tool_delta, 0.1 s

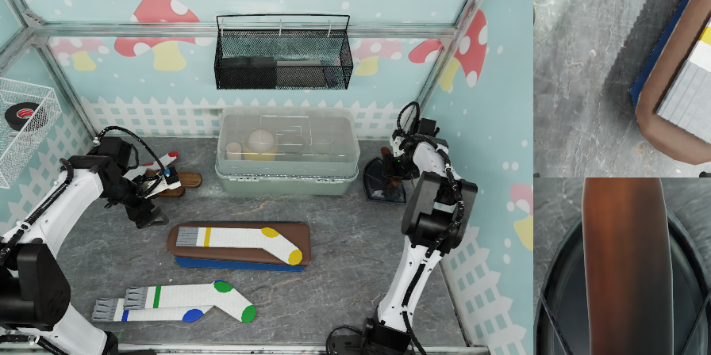R 403 785 624, -4 91 41, 100 6 -5, 27. L -271 717 443, 36 91 20, 47 1 -88, 84. Camera 871, 1 79 61, 100 -2 0

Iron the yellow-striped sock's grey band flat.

R509509511492503502473 L511532504488490524501
